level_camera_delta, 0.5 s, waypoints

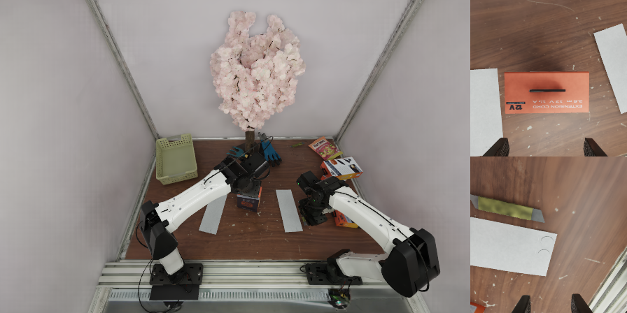R 278 770 299, 0 100 -1, 28 -1 -96, 35. L 34 660 382, 15 92 37, 95 -4 -30, 60. Camera 887, -2 77 64, 100 2 0

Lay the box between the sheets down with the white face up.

R500500500500500500501 L505496514507501504500
